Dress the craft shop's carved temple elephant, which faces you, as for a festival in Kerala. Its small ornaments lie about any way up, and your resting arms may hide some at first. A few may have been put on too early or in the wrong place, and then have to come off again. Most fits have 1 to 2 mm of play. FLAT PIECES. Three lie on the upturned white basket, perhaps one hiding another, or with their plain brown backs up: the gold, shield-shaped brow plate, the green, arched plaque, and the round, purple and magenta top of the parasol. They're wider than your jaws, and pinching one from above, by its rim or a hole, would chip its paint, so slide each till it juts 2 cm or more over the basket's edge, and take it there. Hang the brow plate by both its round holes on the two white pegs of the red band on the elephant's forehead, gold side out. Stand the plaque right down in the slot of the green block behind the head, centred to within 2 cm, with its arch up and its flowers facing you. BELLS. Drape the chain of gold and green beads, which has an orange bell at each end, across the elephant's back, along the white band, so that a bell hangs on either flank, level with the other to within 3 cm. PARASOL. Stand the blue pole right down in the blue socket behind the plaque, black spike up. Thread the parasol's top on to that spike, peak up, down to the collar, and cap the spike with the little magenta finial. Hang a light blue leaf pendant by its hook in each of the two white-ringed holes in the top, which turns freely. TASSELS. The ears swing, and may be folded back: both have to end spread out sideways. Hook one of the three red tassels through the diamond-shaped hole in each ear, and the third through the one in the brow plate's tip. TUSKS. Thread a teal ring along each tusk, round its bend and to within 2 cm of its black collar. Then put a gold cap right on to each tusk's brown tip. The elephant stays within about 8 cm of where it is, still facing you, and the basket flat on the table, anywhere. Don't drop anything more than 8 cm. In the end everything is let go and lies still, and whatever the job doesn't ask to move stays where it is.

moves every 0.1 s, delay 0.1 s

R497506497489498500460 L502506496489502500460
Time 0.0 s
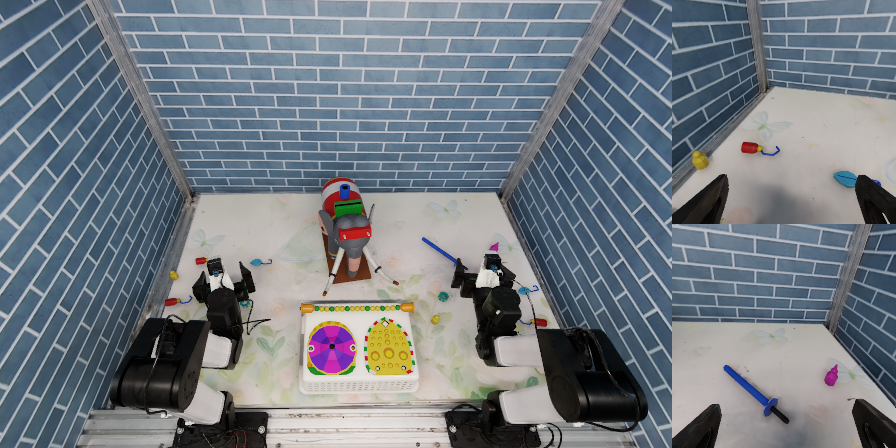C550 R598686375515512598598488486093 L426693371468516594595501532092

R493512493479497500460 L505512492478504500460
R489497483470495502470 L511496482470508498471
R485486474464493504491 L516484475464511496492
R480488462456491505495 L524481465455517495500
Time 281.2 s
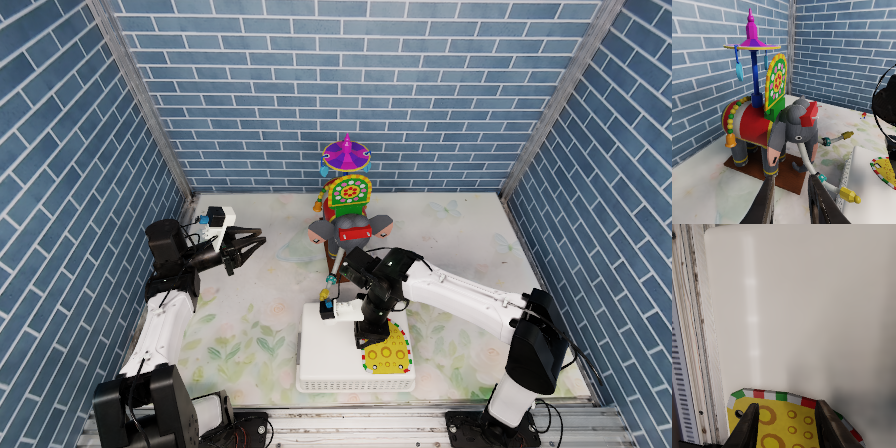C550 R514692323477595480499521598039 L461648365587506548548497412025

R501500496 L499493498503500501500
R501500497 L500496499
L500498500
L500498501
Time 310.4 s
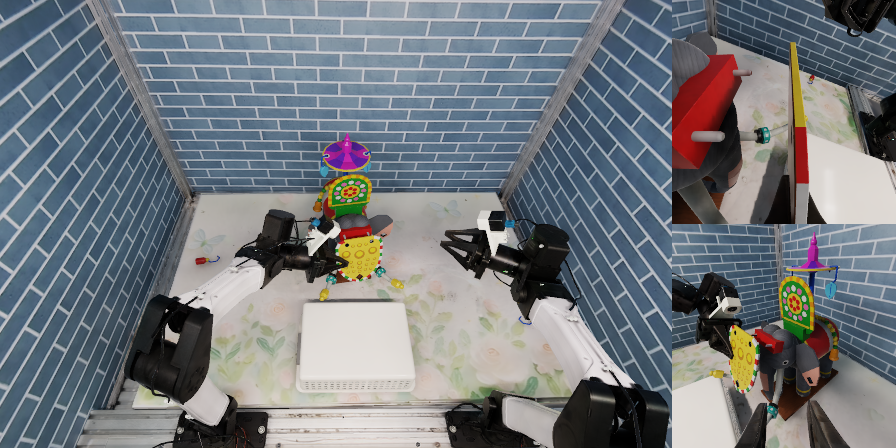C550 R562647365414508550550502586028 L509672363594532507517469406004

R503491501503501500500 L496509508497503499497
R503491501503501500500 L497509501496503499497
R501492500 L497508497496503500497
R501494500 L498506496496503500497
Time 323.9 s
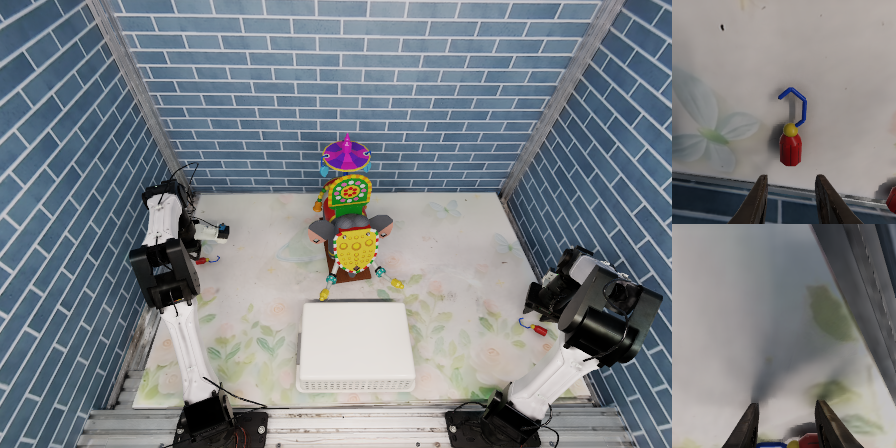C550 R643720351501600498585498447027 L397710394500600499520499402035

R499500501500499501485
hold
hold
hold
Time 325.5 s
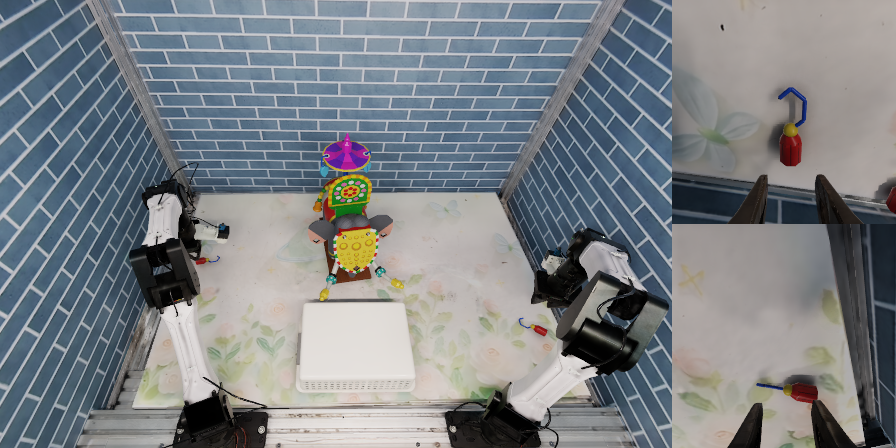C550 R639704352502600497598498482034 L397710394500600499520499402035

R499487485493434494500
R507494483494432493500
R511504480495436494500
R512513480495439496500
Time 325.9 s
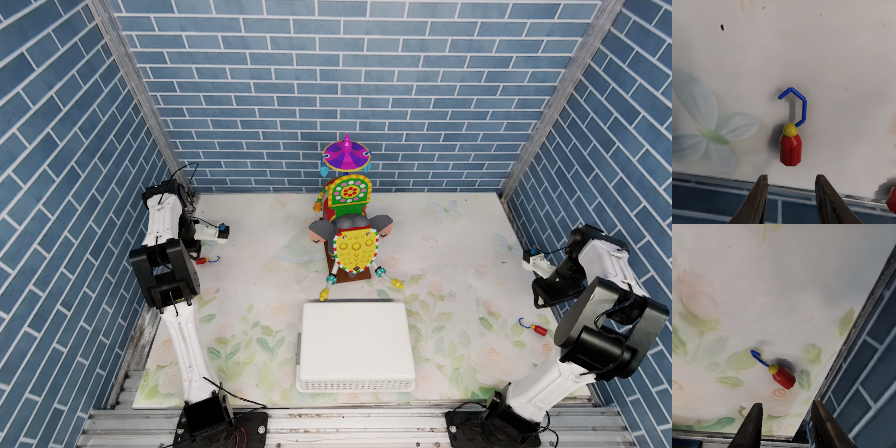C550 R638701349509600497590494543034 L397710394500600499520499402035

R511518483498449500500
R507520487501457503500
R504519490502468505500
R501517490502476506500
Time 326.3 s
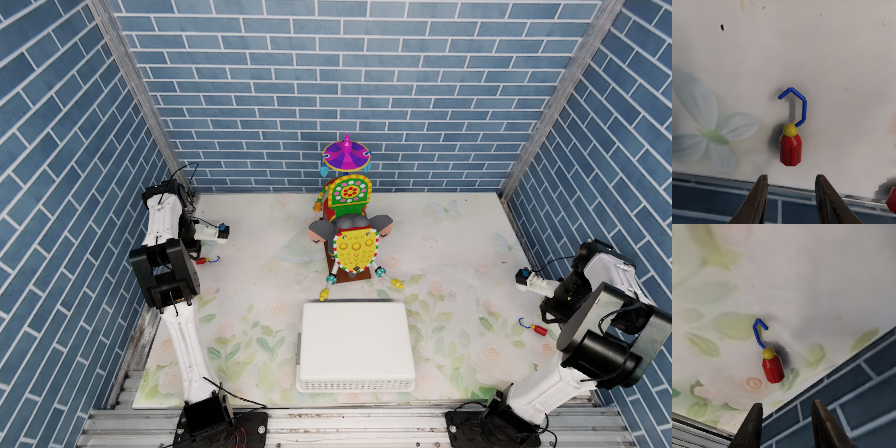C550 R641707343507600499564497577034 L397710394500600499520499402035

R500513492501484505500
R499511491500491505500
R497509493499495504500
R495508494499497504500
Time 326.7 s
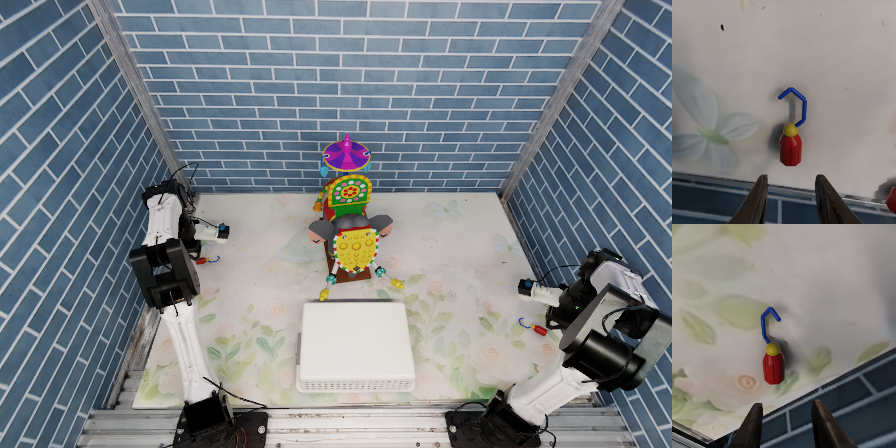C550 R643708341505600502555496584034 L397710394500600499520499402035

R493508495498498503500
R493508495498499503500
R494508495498500503500
R494508495498500503500
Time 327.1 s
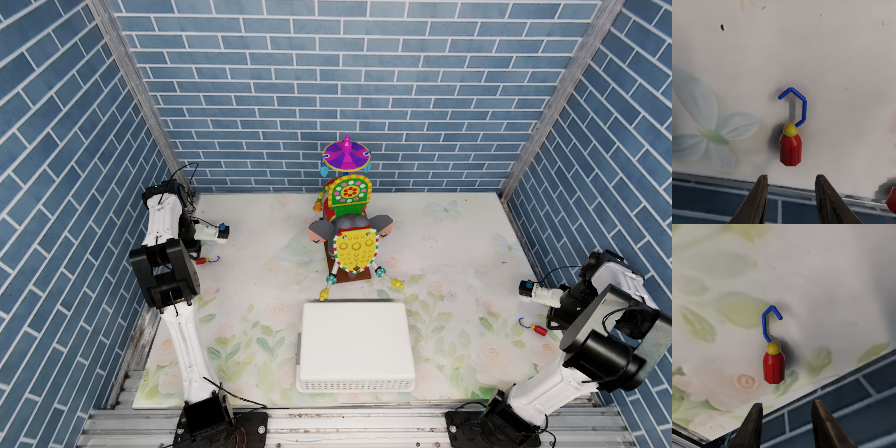C550 R643708341504600502553496584034 L397710394500600499520499402035

R495506496498500503500
R497505497
R498503498
R498503498
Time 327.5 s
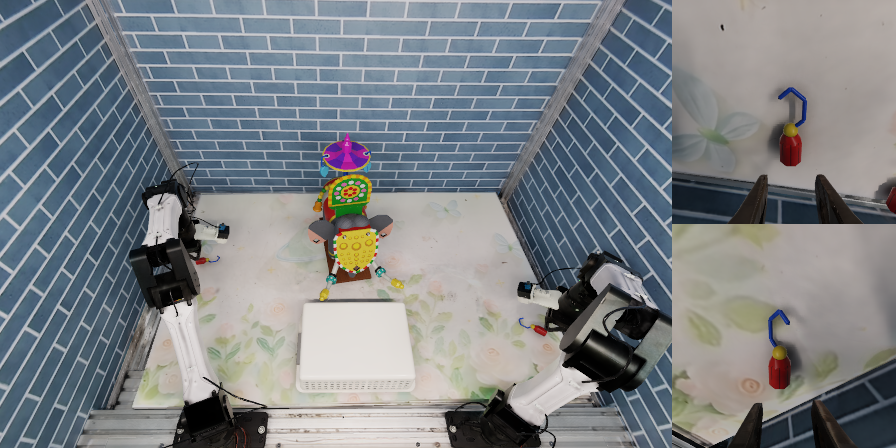C550 R642709341503600501553497585034 L397710394500600499520499402035

R498503498
R499502498
R499501498
hold
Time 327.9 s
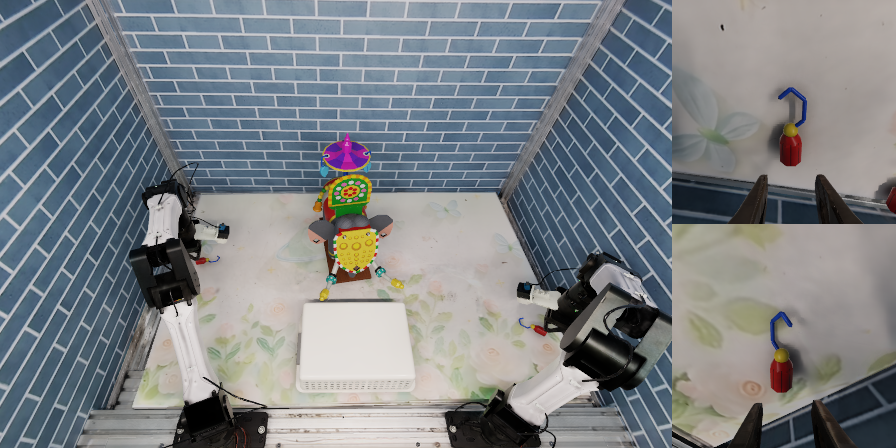C550 R642710340502600501553499585034 L397710394500600499520499402035

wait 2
R502510501501503499500
R505521503502506498500
R504527503502505498500
R505526504502504497500
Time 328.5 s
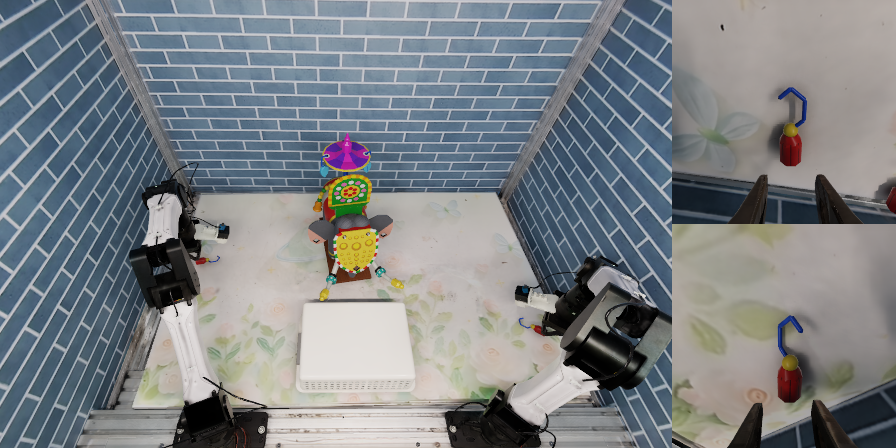C550 R641715339500600498555501583034 L397710394500600499520499402035

R505518505502503497500
R504512505502502498500
R505505506502501498500
R504502505502499498500
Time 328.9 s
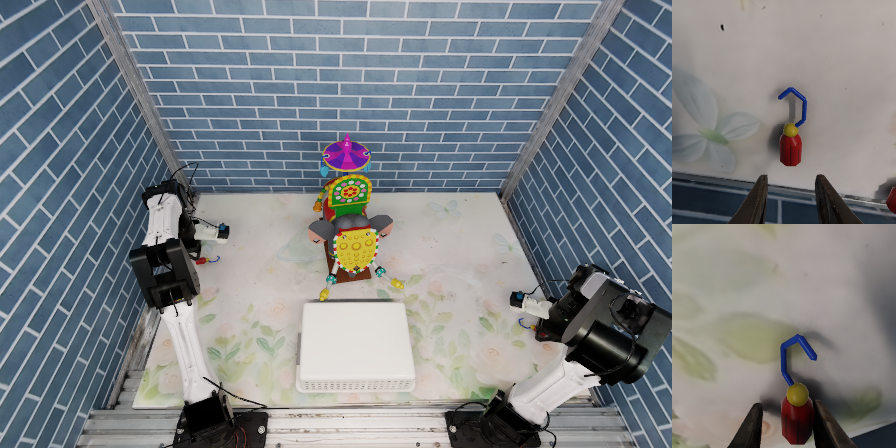C550 R640720338500600498556502583034 L397710394500600499520499402035

R504500505502499497500
R504499505502499498500
R504499505502499498500
R504498505502499498500
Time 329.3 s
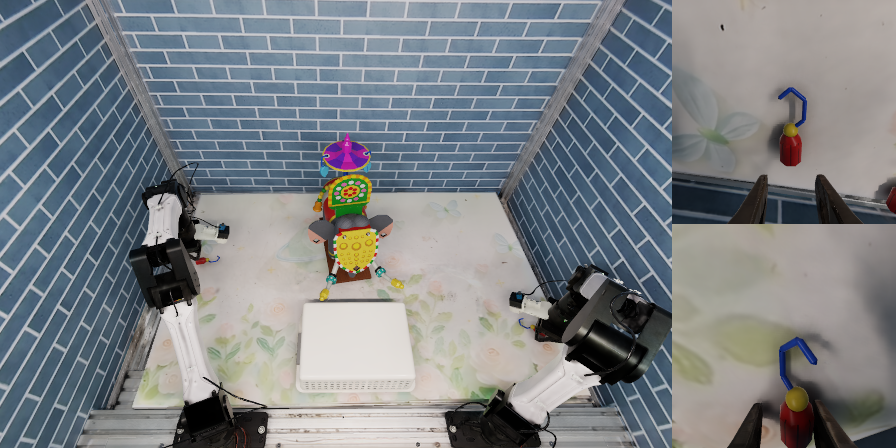C550 R640721338500600498556501583034 L397710394500600499520499402035

R503498504
R503499503
R502499503
R501499502
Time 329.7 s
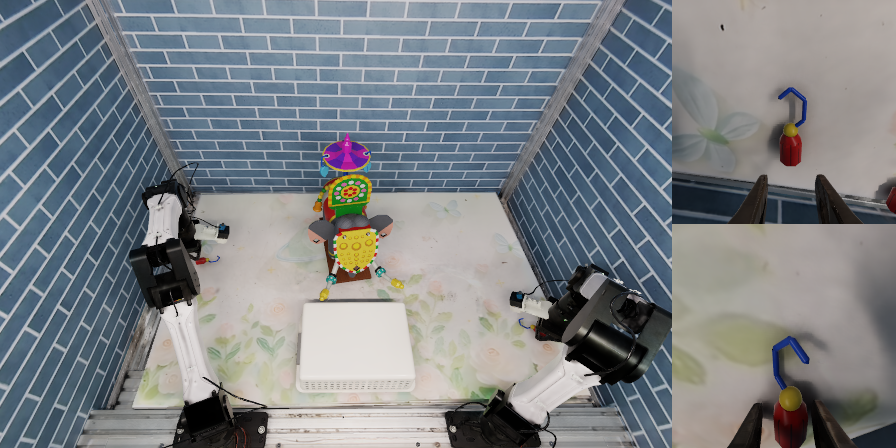C550 R641721339501600500555500583034 L397710394500600499520499402035

hold
hold
R501499500500501499477
R501499500500501499477
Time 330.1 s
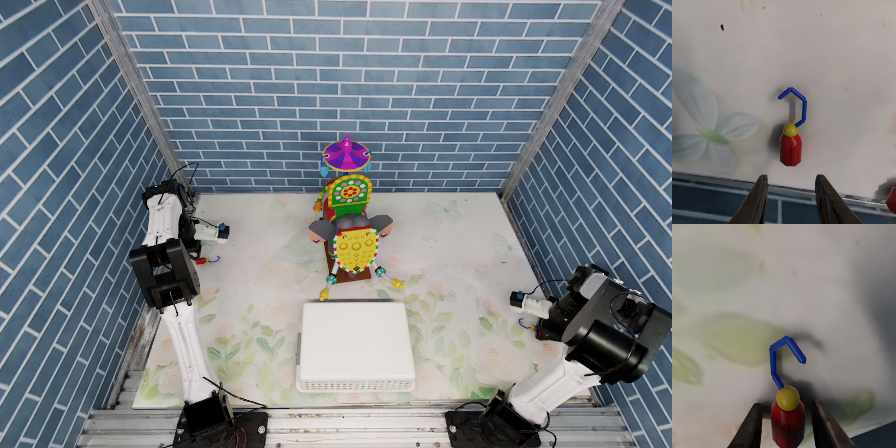C550 R641721339501600500555499583025 L397710394500600499520499402035

R501499500500501500487
R501499499500501500493
R500499500500500500493
R500499500500500500493
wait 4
R500499500500500500514
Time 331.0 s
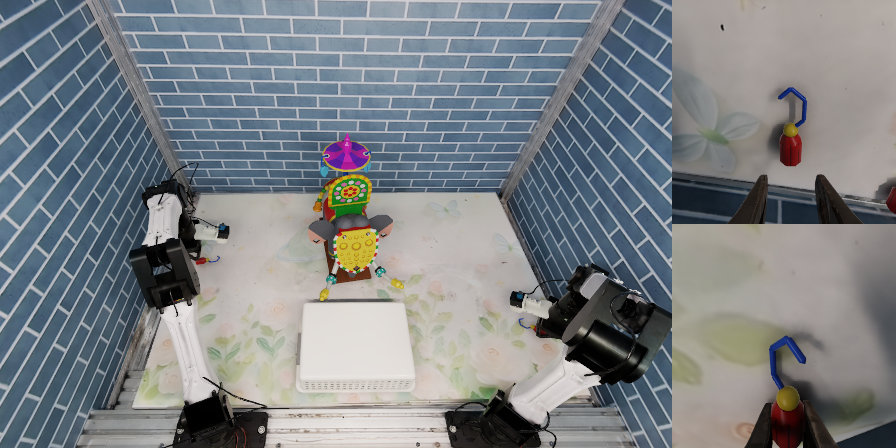C550 R641721339502600500555499583019 L397710394500600499520499402035

R500499500500500500508
R500499500500500500505
R500498500
R505494499495502489500
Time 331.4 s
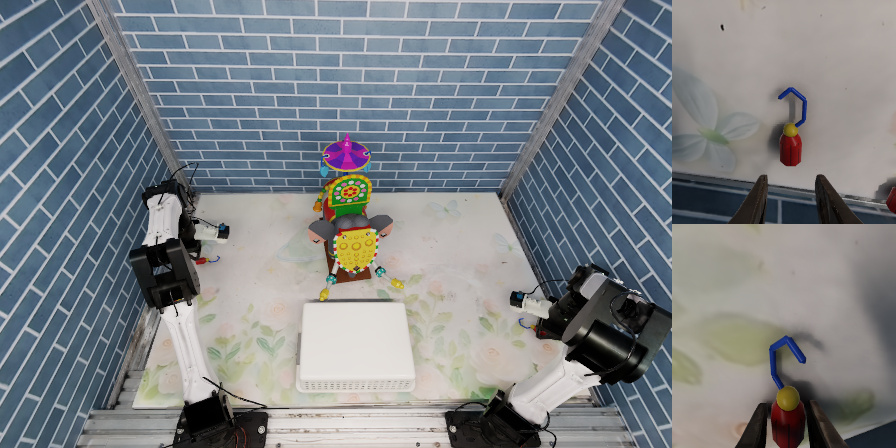C550 R641721339502600500555499583028 L397710394500600499520499402035

R509491498489503478500
R507493497485503474500
R505498496484503473500
R503501492486503478500
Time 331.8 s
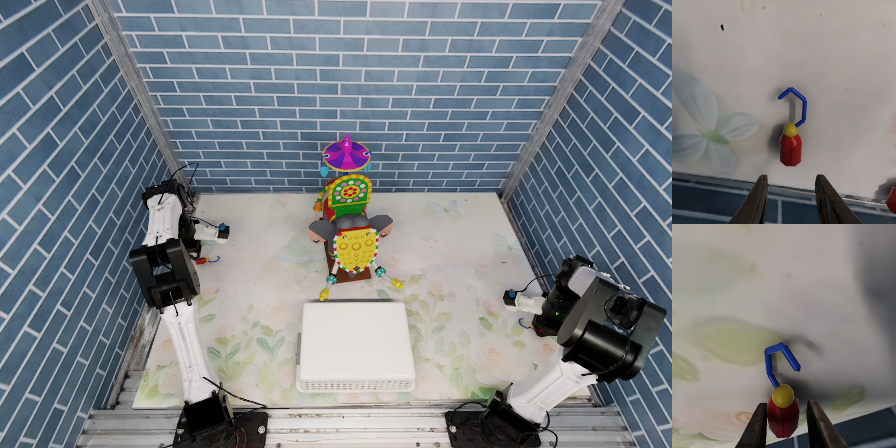C550 R641719341520597489554498584028 L397710394500600499520499402035

R501503490487502483500
R500504491490501489500
R498506493491500493500
R499508493494501497500
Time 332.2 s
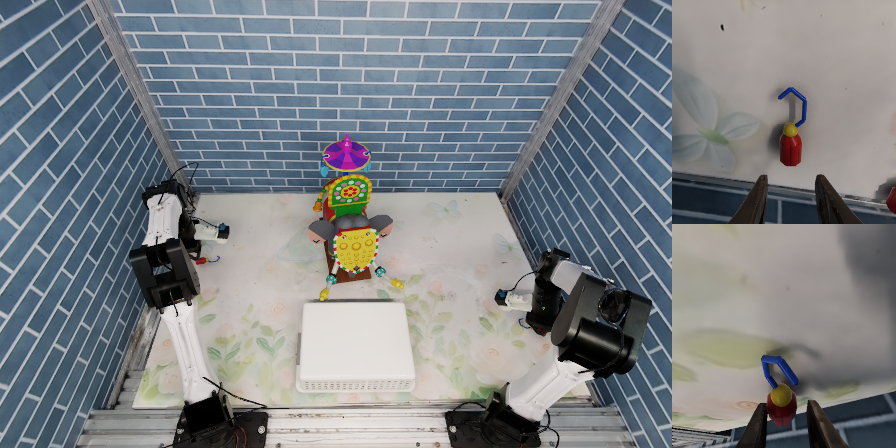C550 R641718341533593482554497584028 L397710394500600499520499402035

R501508494497502500500
R502507495
R501506495
R500506496
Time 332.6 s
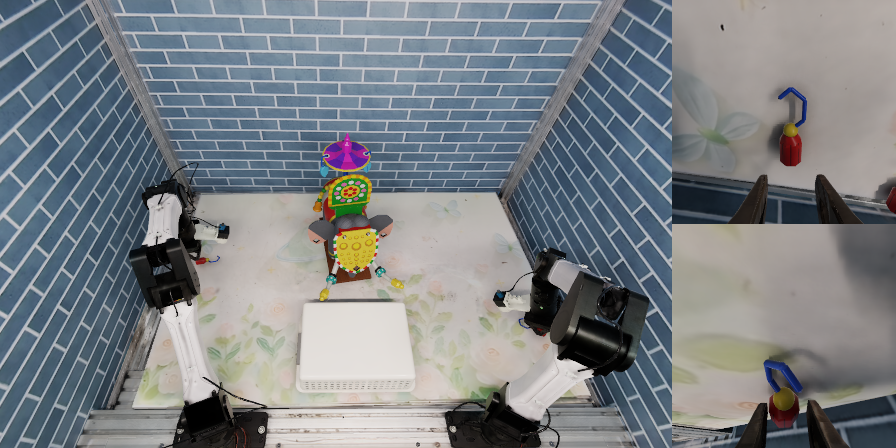C550 R641719340533592481554498584028 L397710394500600499520499402035

R500506496
R500506496
R500506496
R500506496
R500505497
R500504498
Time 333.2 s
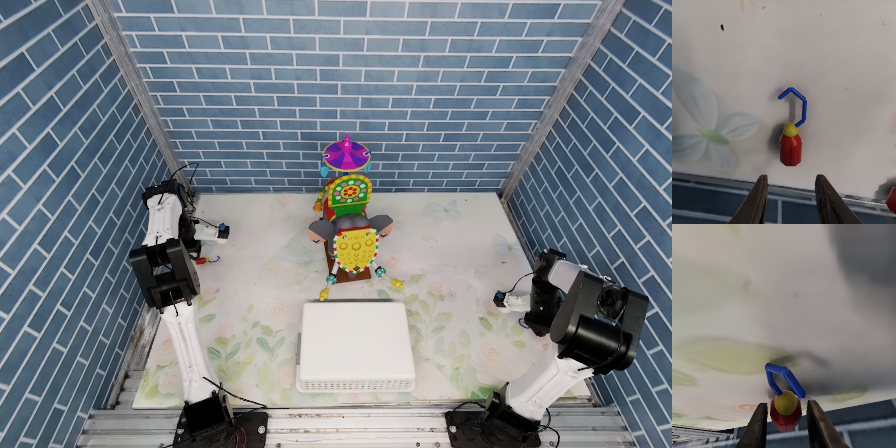C550 R641720340532592480555499584028 L397710394500600499520499402035

R500502498
hold
hold
hold
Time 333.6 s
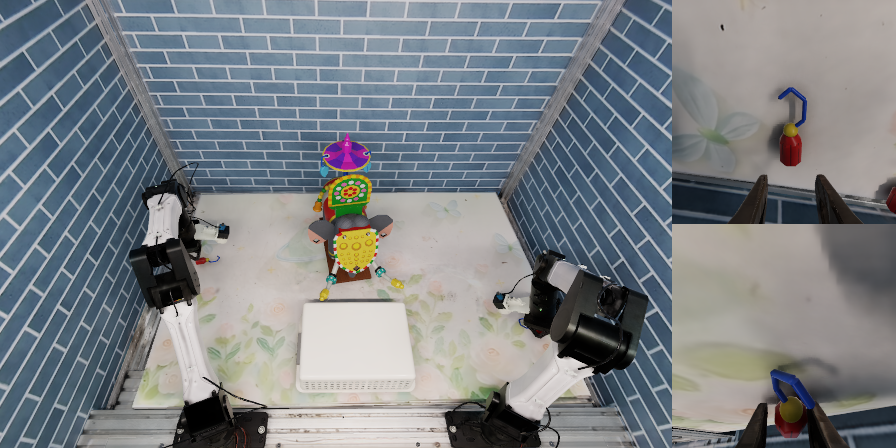C550 R641720339532592479555500584028 L397710394500600499520499402035

hold
R500500500500499499484
R500500500500499499484
R500499500500499499491
